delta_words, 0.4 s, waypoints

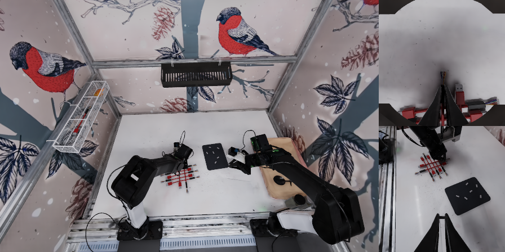R 201 748 360, -68 71 16, 24 2 97, 12. L -75 873 436, -6 87 48, 99 1 10, 8. Camera 891, -1 77 64, 100 1 0

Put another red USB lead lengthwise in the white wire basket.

R left 1 up 1 away 1 tipaway 2 ccw 1 close 12 L right 0 tipaway 0 close 8
